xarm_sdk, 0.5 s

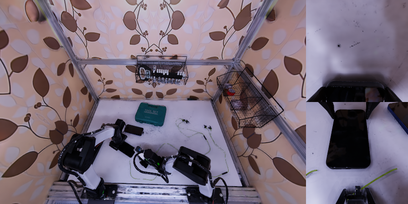R 213 91 16, 43 70 -58, 86 -51 2, 18. L 287 247 15, 3 6 -100, 88 -48 0, 71. Camera -58 -25 896, 65 3 -76, 3 -100 -2
right.set_servo_cartesian([212.6, 91.1, 15.6, 177.8, -54.9, 61.2])
right.set_gripper_position(162)
left.set_servo_cartesian([287.0, 246.8, 15.2, -179.8, -3.8, 61.4])
left.set_gripper_position(653)

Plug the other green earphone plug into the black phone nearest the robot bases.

right.set_servo_cartesian([215.2, 113.4, 18.6, 179.9, -60.1, 60.7])
right.set_gripper_position(0)
left.set_gripper_position(280)
